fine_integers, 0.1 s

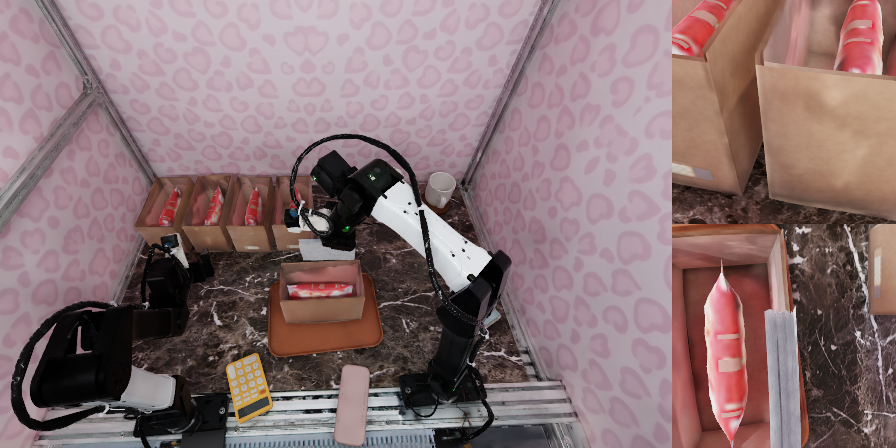R 280 -52 272, 16 32 -94, 99 -10 13, 6. L 380 330 112, 93 10 -36, 11 -99 1, 94. Camera -137 -26 881, 61 -7 -79, -10 -100 1
27994,-5216,27205,-21783,-20225,-5062,558,37964,32965,11224,-25375,-1525,-17488,9418

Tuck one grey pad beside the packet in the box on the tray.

27575,-4061,27129,-20868,-20441,-4992,108,37975,32973,11250,-25366,-1529,-17497,9437
